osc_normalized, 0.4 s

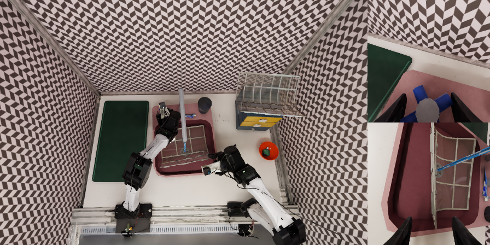R 242 -110 153, 31 58 -75, 86 18 49, 50. L 545 148 111, 82 33 -46, 37 -93 -1, 57. Camera 89 27 1150, 35 0 -94, -1 -100 0

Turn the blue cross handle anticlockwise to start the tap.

[0.000, 0.000, 0.000, 0.000, 0.000, 0.000, -0.09, -0.001, 0.002, 0.000, -0.001, -0.011, 0.201, 0.09]
